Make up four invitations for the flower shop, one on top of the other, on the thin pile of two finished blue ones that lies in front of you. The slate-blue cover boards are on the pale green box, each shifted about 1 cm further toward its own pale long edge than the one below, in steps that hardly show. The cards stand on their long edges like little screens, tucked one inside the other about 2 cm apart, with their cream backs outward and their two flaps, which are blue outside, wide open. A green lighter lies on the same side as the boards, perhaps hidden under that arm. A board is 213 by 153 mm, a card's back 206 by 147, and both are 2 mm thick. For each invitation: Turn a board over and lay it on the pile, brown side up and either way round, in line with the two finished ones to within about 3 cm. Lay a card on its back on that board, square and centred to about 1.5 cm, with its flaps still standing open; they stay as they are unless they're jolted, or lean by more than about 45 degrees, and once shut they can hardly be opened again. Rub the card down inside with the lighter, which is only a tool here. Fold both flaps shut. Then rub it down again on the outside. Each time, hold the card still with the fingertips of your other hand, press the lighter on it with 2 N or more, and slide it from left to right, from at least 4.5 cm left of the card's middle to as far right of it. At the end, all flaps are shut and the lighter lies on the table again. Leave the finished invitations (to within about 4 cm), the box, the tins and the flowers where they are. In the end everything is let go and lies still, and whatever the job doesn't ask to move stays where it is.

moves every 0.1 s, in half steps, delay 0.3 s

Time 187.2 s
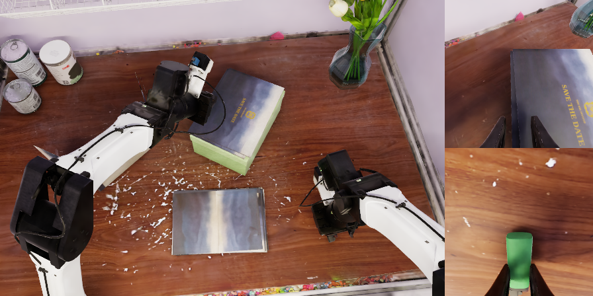C564 R555712301499600503597500522023 L484689374543565562586491450030

L499478518512500495500
L499482516510500497500
L497488514508502496500
L495494512508502496500
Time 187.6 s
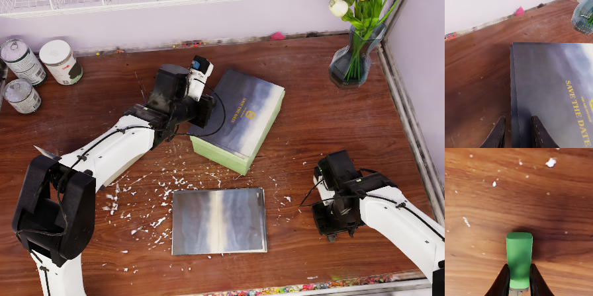C564 R555712301499600503597500522023 L484691374543566561586490450030

L495498510506502498500
L495498510506500498500
L495498510506500500500
L495498510506500500500
